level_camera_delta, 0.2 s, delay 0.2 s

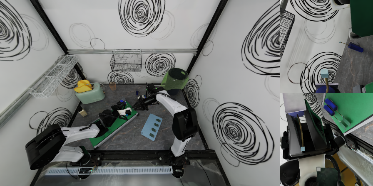R -40 573 339, -87 41 -26, 48 80 -35, 22. L -127 600 395, 44 10 89, 32 91 -26, 19. Camera 801, 0 77 64, 100 0 0

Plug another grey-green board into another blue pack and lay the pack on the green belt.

R487478501507498507478 L496487501505496495481
